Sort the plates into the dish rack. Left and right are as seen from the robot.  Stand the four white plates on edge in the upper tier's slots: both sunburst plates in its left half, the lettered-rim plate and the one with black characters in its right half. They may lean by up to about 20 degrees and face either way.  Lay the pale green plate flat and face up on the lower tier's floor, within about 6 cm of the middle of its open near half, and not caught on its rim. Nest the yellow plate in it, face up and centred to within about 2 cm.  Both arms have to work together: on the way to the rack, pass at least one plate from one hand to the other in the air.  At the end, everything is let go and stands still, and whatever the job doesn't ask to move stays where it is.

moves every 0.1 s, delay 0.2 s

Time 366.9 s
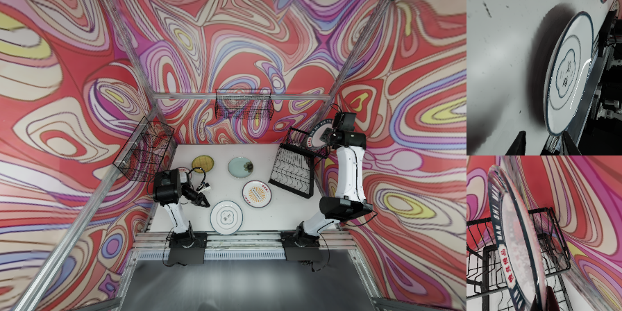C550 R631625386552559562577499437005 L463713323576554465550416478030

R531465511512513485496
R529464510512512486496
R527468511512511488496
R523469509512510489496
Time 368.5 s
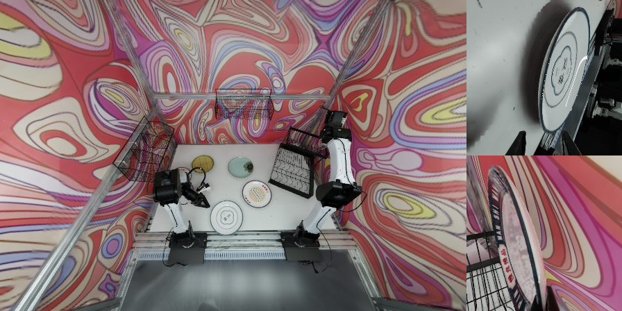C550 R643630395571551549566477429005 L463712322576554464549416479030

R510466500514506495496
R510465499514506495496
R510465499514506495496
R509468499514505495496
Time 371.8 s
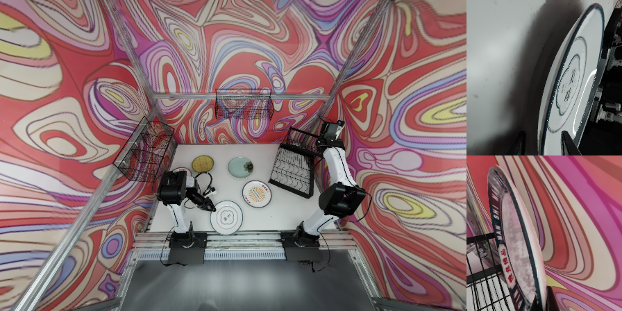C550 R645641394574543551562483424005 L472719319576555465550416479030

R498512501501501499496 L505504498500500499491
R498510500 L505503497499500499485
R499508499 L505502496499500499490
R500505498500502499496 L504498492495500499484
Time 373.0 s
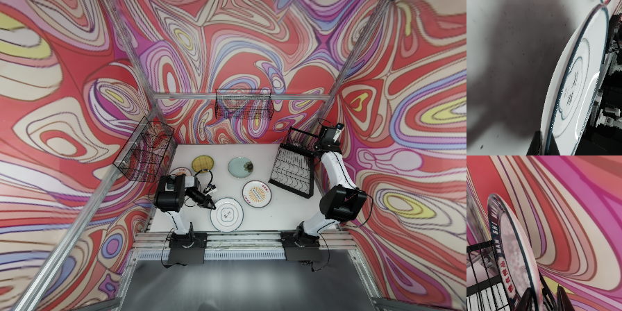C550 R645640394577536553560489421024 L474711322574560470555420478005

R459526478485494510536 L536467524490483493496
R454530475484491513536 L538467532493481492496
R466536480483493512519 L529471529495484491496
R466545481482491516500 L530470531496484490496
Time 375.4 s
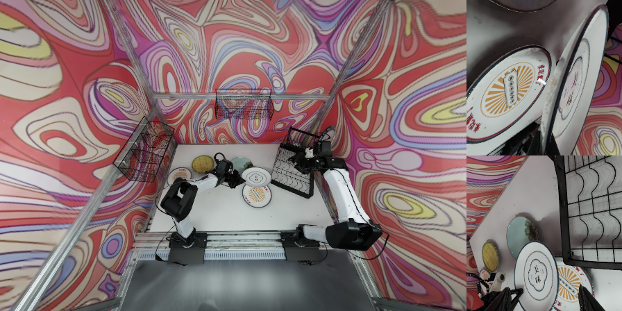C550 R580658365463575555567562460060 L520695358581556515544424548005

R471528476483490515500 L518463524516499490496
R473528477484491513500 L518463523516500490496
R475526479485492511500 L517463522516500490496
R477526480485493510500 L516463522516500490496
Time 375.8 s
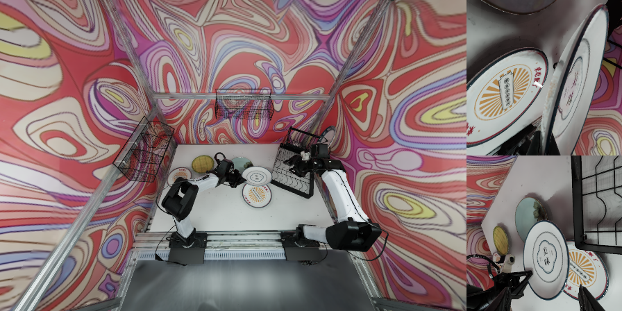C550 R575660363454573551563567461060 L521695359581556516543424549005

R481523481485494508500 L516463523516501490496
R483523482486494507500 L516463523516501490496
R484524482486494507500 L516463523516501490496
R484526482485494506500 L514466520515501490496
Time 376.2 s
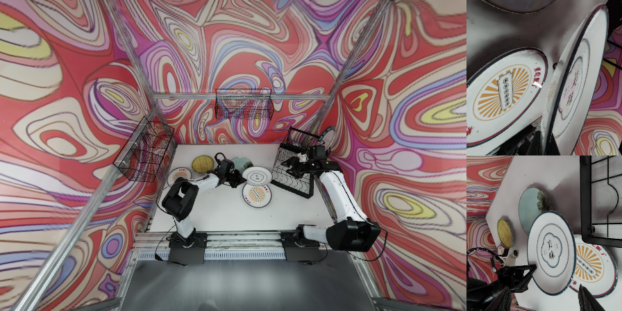C550 R572662362449571548561570462060 L521694359581556517543424549005

R484525482485495505500 L511473515513501492496
R484524483485495505500 L508481510509501494496
R486525482485495505500 L505486506507501495496
R488525482485496504500 L504490504505501496496
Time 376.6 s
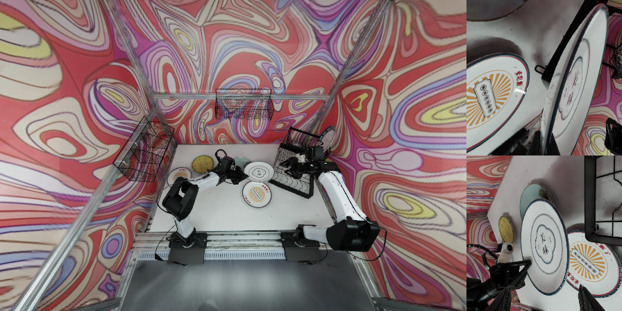C550 R570663362447570547560571462060 L524688364584550521539418542005

R489524482485496504500 L503493503504501497496
R489522482486496503500 L501496501
R490521482486496503500
R490521482486495503500
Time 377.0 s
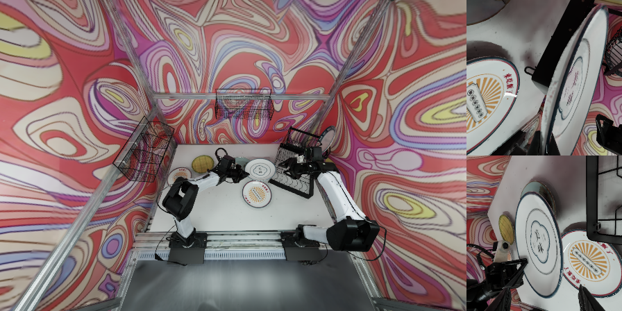C550 R569664362446570547559571462060 L525686365586546523536415538005

R491521482486496503500 L499502499
R492521482486496503500 L499502499
R495518485487497502500 L499502499
R497513488490498501500 L499502499
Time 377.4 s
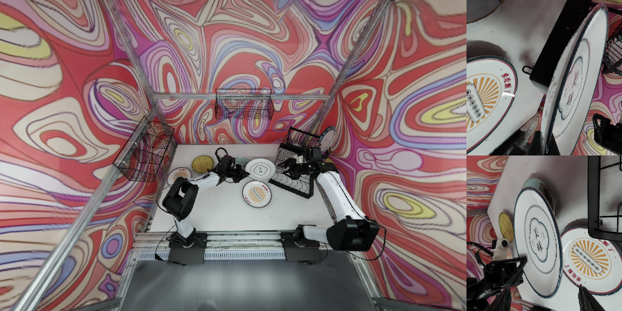C550 R567667360444571542559570459060 L525685365586546523536414537005

R499507491494498500500 L499502499
R499502495 L499502499
R500500498 L499502499
L499502499
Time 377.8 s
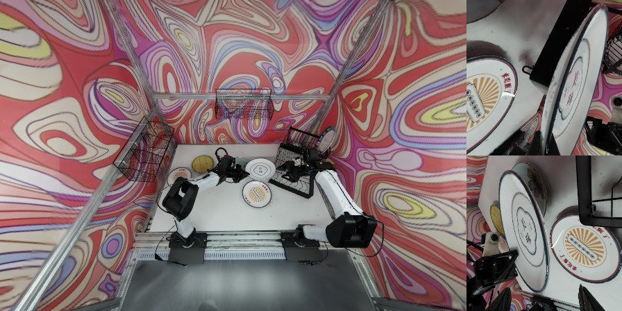C550 R567669357442574535559567455060 L525685365586546523536414537005

R501498502 L499502499
R500498502 L499502499
R500498502 L499502499
R500497502 L499502499
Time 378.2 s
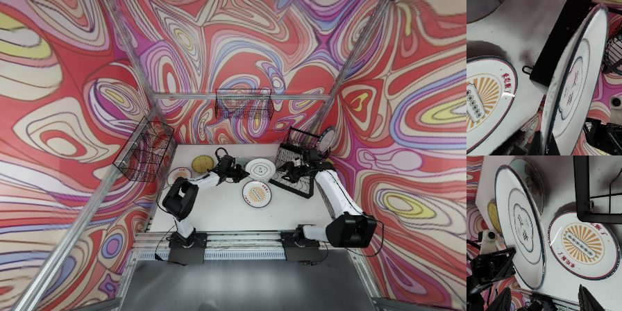C550 R567670357442574534559567455060 L525685365586546523536414537005

R501497502
R501498502
R500497502
R500498502
R500498502
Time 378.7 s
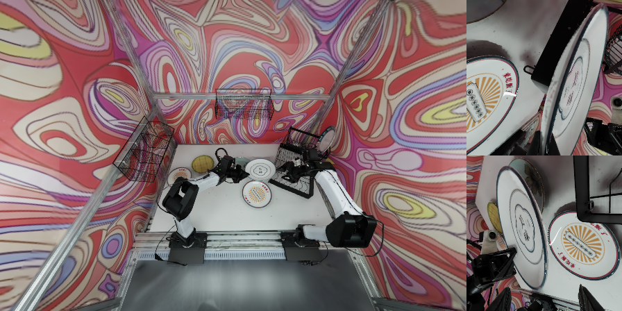C550 R567670357442574534559567455060 L525686365586546522536415537005

R500499502
hold
hold
hold
hold
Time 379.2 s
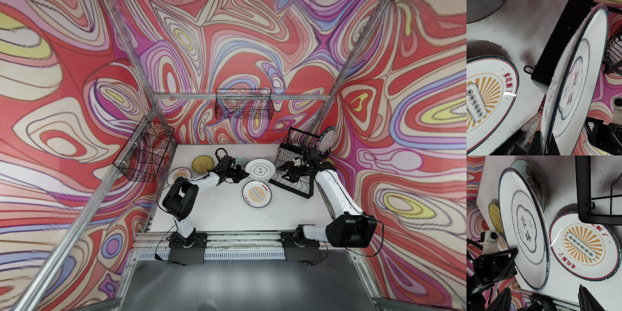C550 R567669357442574535559567456060 L525686365586546522536415537005

hold
R496508507502502500500
R491515514504503499500
R487525513502502499500
R487531509499502499500
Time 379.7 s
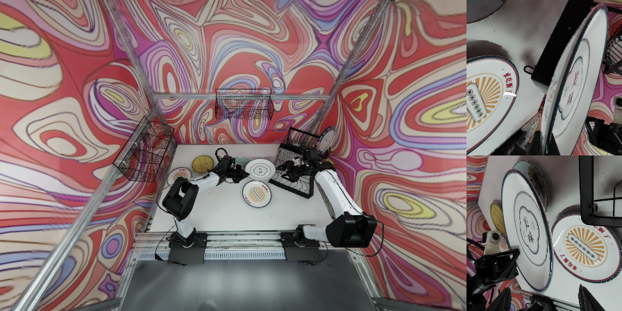C550 R564670359442573537559569458060 L525686365586546522536415537005

R490528507498502499500
R492525505497502499500
R496518504
R498516502
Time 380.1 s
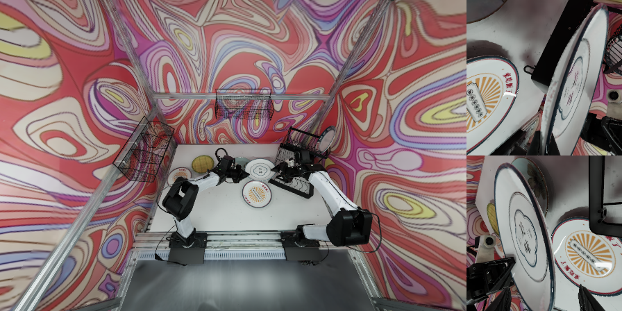C550 R560677361442573536560568458060 L525686365586546522536415537005

R500514500498502499494
R500513499498501499494
R501511498497501499485
R502511498497501499489
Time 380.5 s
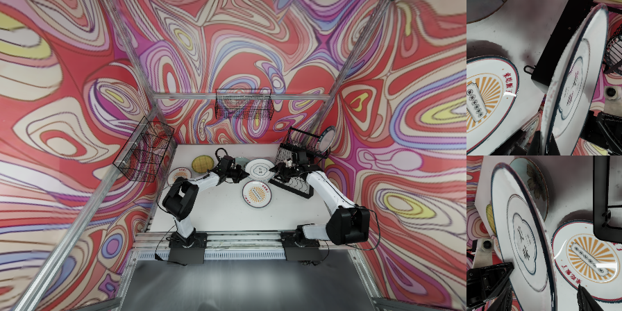C550 R559678362442573537559569458052 L525686365586546522536415537005

R502511497497501499483
R502510497497501499488
R502509497498501499483
R501507498498501499489
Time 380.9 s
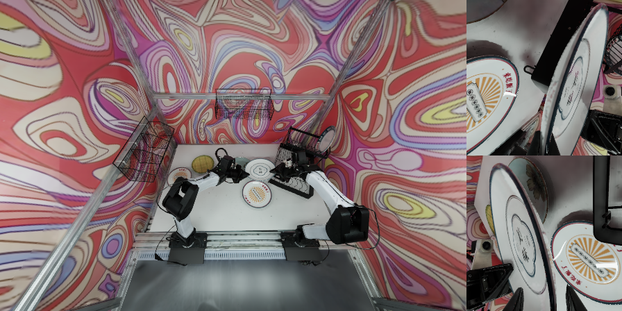C550 R559679362442573536559568457033 L525686365586546522536415537005

R501504499499500499483
R500501500500500500488
R499500500500500500484
R499500500500500500489
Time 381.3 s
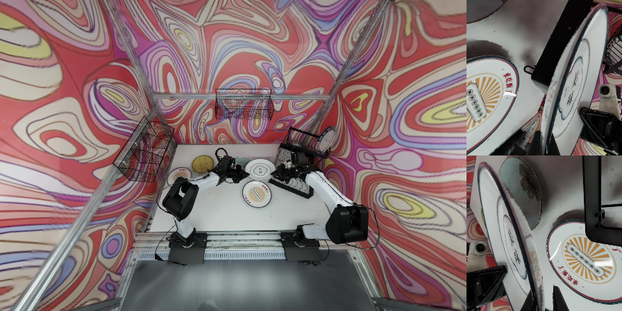C550 R559681361443574535560567455011 L525686365586546522536415537005

R500501499500500500495
R500501499500500499495
R500501499500500499495 L500499500499500500520
L500499500499500500520
L498501496498501501515
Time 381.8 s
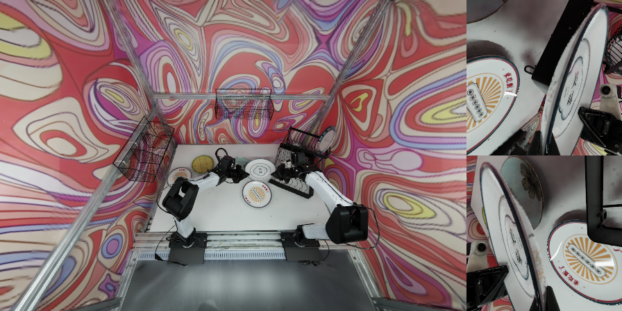C550 R559681362443574536559567456006 L525686365586546522536415537009

R500497501 L496504493497502502500
R503501497499499498496 L484496495498500502500
R505505494497499496496 L473488497499497502500
R514497491498500491496 L463488504502490502506
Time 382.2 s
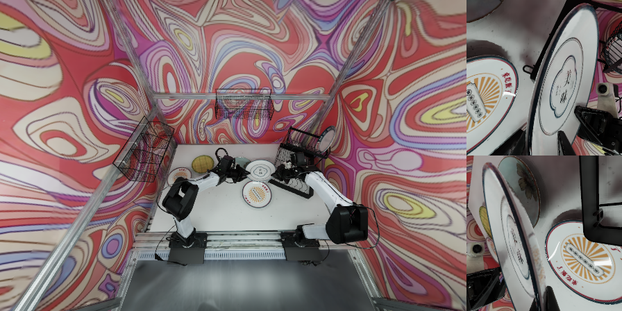C550 R559682361444575535560566455006 L525685364586546522536414536024

R523489487499502486496 L459490512504483503506
R530476487502503483496 L466505515504480504500
R529455494509502486496 L474529513498479507500
R525442502515501489496 L479545511492480509500
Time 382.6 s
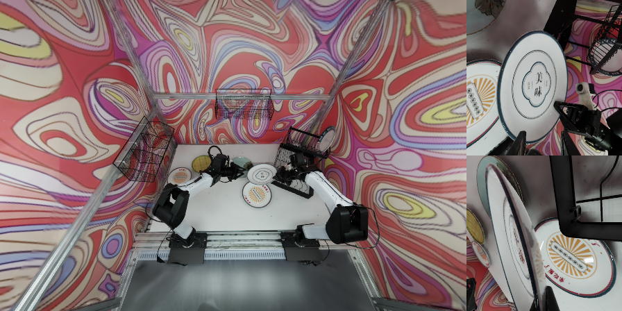C550 R565685355457586528568552448005 L514675366584540537530409530030

R526440504516501490496 L480548512491479509500
R526444501515501489496 L480545513493478508500
R525450499512501489496 L482545510493479508500
R526449498513502489496 L482547509493478508500
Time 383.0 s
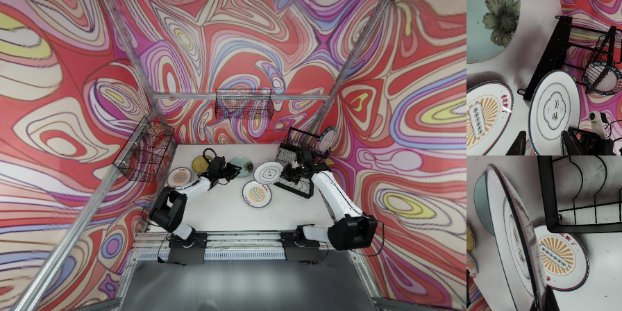C550 R572673355467587537573548452005 L510680370576542550528410534030

R527447498514502488496 L482547511493478508500
R526448498514502489496 L482549510493478508500
R526446498515503488496 L481553509492478509500
R528445499515504488496 L480555508492478509500
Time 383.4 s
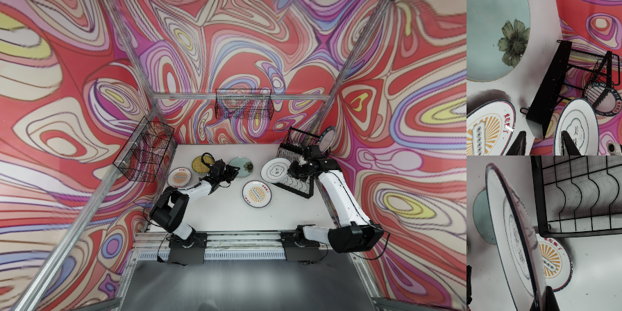C550 R581661354481588543579540454005 L508686373564543563524410536030

R527447500515504488496 L480554506491480509500
R529446502516505488496 L480554504491481509500
R530446503516505487496 L481553502492482509500
R529447504516505487496 L482552500492483509500
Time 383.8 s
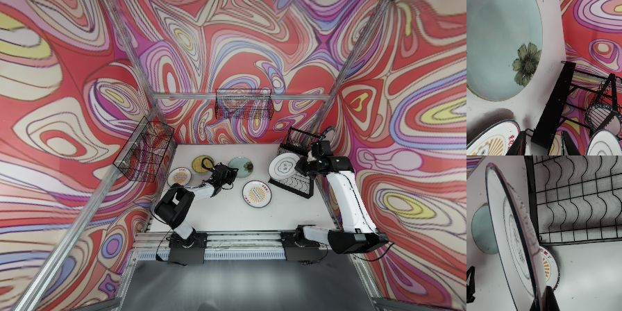C550 R588650353493586550583533455005 L505693375553544572521411540030

R530446509517506487496 L483552498491485509500
R532448513516508486496 L484551497491487508500
R531452515515508487496 L485549496491489508500
R532451518516509487496 L485549494490491508500
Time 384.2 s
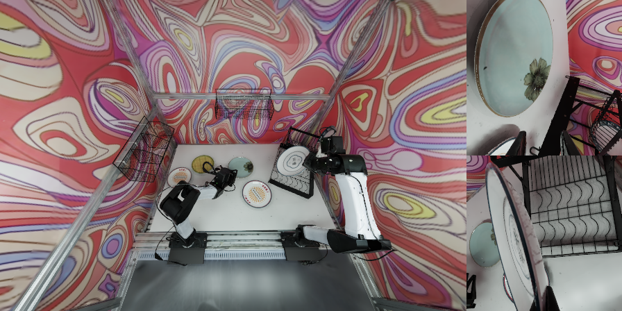C550 R595639353504582557584528454005 L504698376545545577519411541030

R533450520517510486496 L485547493490492508500
R529454519516509488496 L486543492491493508500
R531453522517510487496 L487543491490494508500
R533452525518511487496 L487544490490495508500
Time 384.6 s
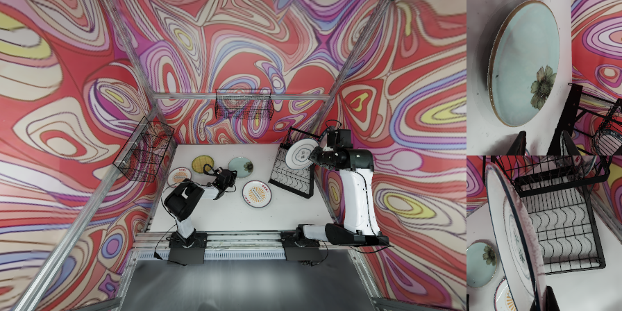C550 R602631358517577562585520451005 L504702377542546578518411542030

R527457521517509489496 L487542490490495508500
R529455525518510488496 L486541490490495508500
R531452529519511487496 L487540490490496508500
R536449536521513485496 L487539490490496508500
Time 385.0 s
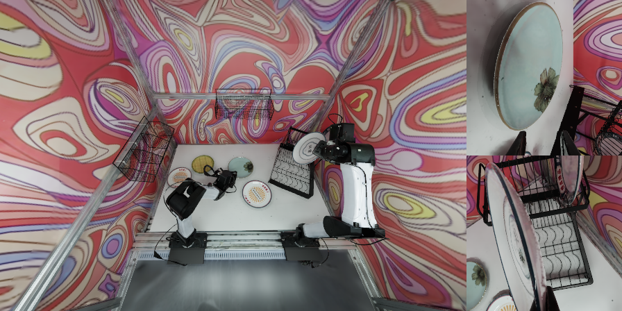C550 R608627362528573563584513447005 L504703377541546579518411542030

R539448540522514484496 L487540489489496508500
R539450540522515483496 L486539489489496508500
R539449540522515483496 L486539489489496508500
R539452540522516482496 L487539489489496508500
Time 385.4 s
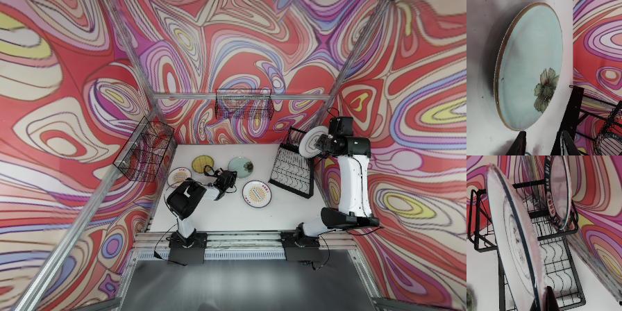C550 R616623372541566563581505441005 L504703377541546579518411542030

R539454539522516482496 L487539489489496508500
R539460537520517482496 L488535490490497508500
R538464536519517482496 L491524492493498506500
R535468531518516483496 L495512496496498503500
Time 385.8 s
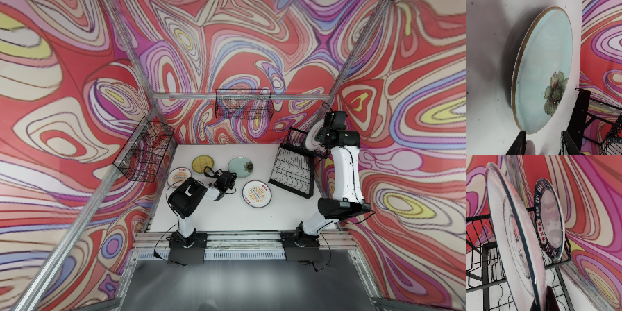C550 R623622384556556561576496435005 L502710375537552577520415548030

R531470525517514485496 L498505498
R527470517517513488496 L499502499
R524473513515511490496
R521476511514511491496
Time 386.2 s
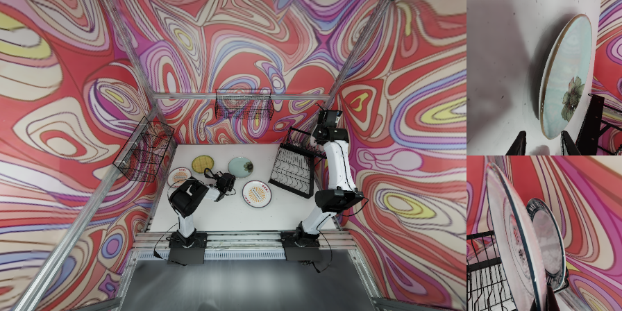C550 R629625394566548557570487430005 L500713374534556576522417551030

R519479510513510492496
R517477507514509493496
R516477506514508494496
R515475505514508494496
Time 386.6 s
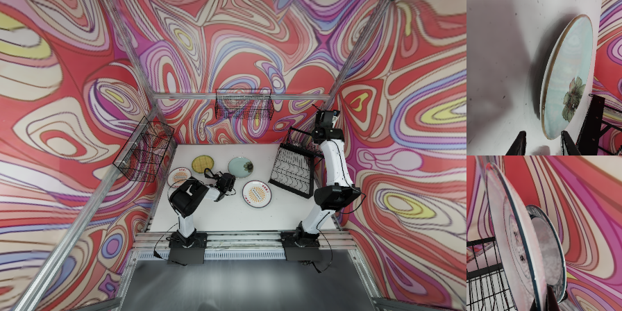C550 R631628397570546554567482428005 L500713374534556576522417551030

R515474505514508495496
R515475505514508495496
R515477505513508495496
R514476504513508495496
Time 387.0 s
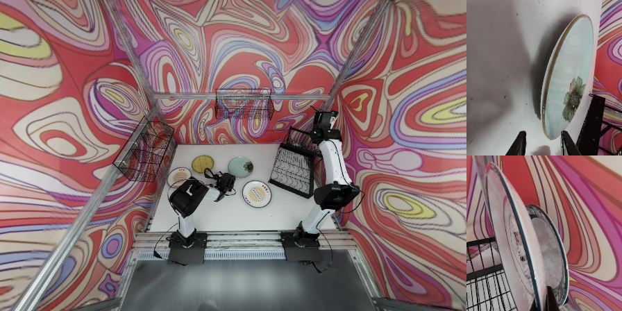C550 R632629398572545553566481427005 L500713374534556576522417551030

R514475503514508495496
R513474502514507496496
R513472501514507496496
R512471501514507496496
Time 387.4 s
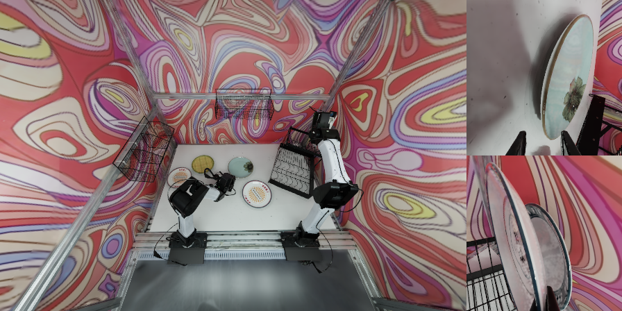C550 R632630399573544552565479427005 L500713374534556576522417551030

R512470501515507496496
R512470500515507496496
R511472501514506497496
R509475500512505498496
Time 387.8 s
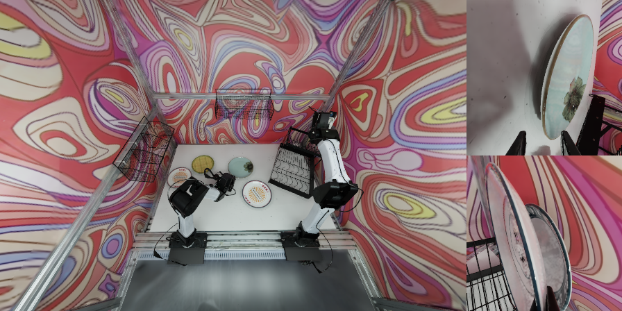C550 R633629399574542552564480426005 L500713374534556576522417551030

R505480500510503499496
R501484501508501500496
R499490502506500500496
R498494501503499501496
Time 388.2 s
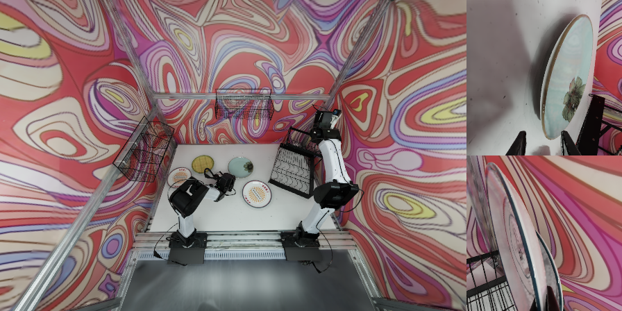C550 R636625399578536551560484421005 L500713374534556576522417551030

R498496500
R498498499
R498500499
R498502499
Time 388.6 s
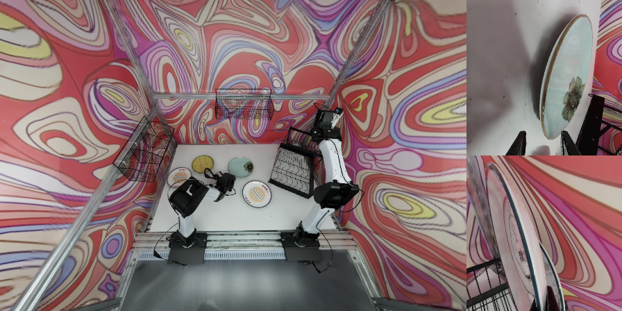C550 R636623400578535553559488420005 L500713374534556576522417551030

R498502499
R498502499
R498502499
R498502499
R499502499
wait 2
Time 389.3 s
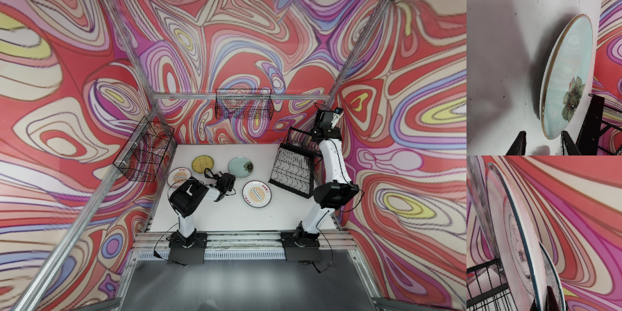C550 R636623400577535553560487421005 L500713374535556576522417551030

hold
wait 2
R503506500502501499496 L505504507
R506512503505501499496 L509509514
R501522504504500499496 L513512522
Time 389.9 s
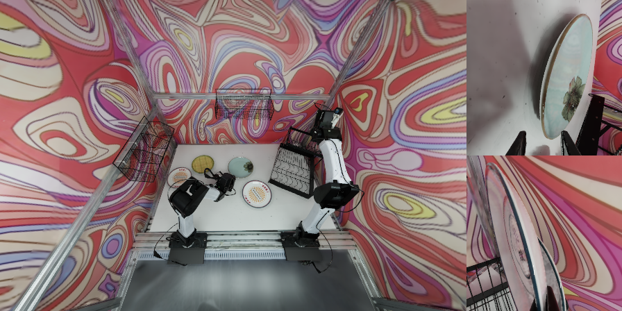C550 R636623399577536553560487421005 L500713374535556576522417551030

R496525507504499499496 L515508526
R494523507504499499496 L514502524503501499500
R495520506505499499496 L510502520
R494514506506499499496 L505502514
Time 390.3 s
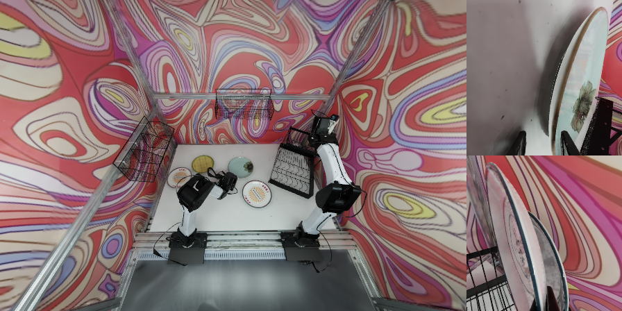C550 R636635398577538552560485422005 L505719380535557575522418552030

R494511506506499499496 L501503510
R496509505506499499496 L499503506
R499510504505500499496 L498503505
R499511503504500499496 L498504505499500501492
